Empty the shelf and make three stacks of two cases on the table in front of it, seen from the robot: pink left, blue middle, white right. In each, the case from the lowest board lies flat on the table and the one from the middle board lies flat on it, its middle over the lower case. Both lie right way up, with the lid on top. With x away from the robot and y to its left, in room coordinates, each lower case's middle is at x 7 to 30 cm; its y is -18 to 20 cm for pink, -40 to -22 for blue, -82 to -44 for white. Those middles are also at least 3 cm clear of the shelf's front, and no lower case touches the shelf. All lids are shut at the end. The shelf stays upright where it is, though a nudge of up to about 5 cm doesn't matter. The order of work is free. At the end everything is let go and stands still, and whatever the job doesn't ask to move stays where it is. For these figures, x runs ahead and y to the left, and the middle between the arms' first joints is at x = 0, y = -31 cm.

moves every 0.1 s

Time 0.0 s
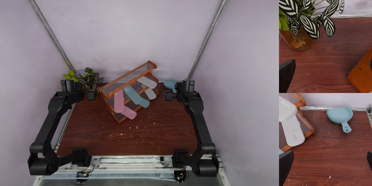C551 R563648370500564576600500500085 L410647371500565576600501499086

R495506502499497500500
R489512503498494500500
R479524506496490500500
R473532507495486499500
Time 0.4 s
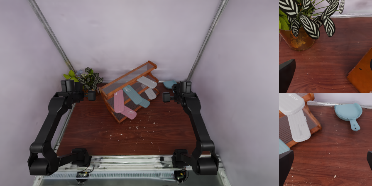C551 R558655372493567574600500509085 L410647371500565576600501499086

R464542510495481498500
R460546511495479498500
R458549511496478498500
R458549510497477499500
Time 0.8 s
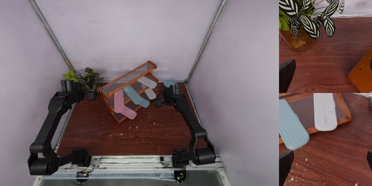C551 R542673377474572565593500537085 L410647371500565576600501499086

R457549510498477499500
R457548510499477500500
R462543509500479500500
R467537508501482500500
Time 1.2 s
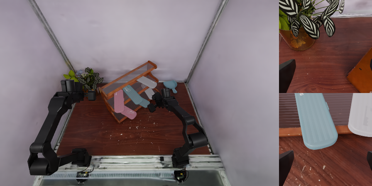C551 R526692381457573553578501563085 L410647371500565576600501499086

R477527506501487500500
R483518504501491501500
R492508502501495500500
R497503500
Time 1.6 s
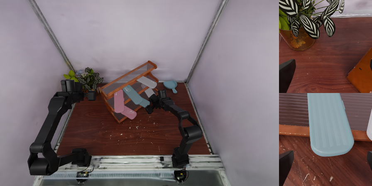C551 R521698382451572549571500571085 L410647371500565576600501499086

hold
hold
hold
R497502505
R492505510500498500500
